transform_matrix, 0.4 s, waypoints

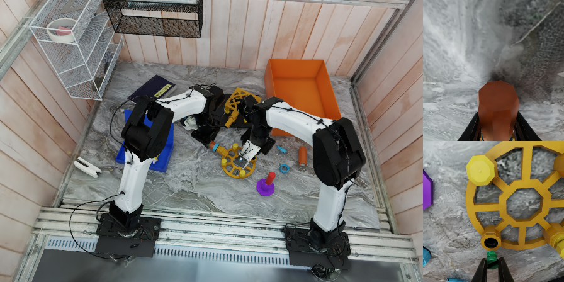R 285 -100 59, -2 -1 -100, 56 83 -2, 13. L 336 69 25, -9 -15 -99, 87 -50 0, 30. Camera -186 33 894, 52 3 -85, 7 -100 1
right matrix: -0.828 0.561 -0.021 0.285 0.561 0.828 -0.009 -0.100 0.013 -0.019 -1.000 0.059; gripper: 0.013
left matrix: 0.494 0.865 -0.090 0.336 0.852 -0.502 -0.147 0.069 -0.172 -0.004 -0.985 0.025; gripper: 0.030

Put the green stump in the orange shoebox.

right matrix: -0.815 0.579 -0.018 0.286 0.579 0.815 -0.008 -0.101 0.010 -0.016 -1.000 0.077; gripper: 0.007
left matrix: 0.494 0.865 -0.090 0.336 0.852 -0.502 -0.148 0.069 -0.173 -0.003 -0.985 0.025; gripper: 0.048
